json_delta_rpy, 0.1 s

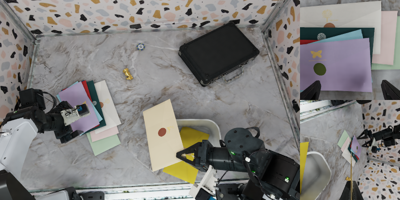R 121 -54 229, 17 84 -52, 20 49 85, 1. L 286 303 71, 25 -37 -89, -93 -36 -12, 85. Camera 51 38 828, 38 -2 -93, -5 -100 0

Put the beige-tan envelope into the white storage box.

{"right": {"position": {"x": -12.8, "y": -18.7, "z": 3.4}, "rotation": {"roll": -0.3, "pitch": 0.0, "yaw": -1.8}, "grip": 0.00}, "left": {"position": {"x": 0.5, "y": -0.1, "z": -0.4}, "grip": 1.00}}
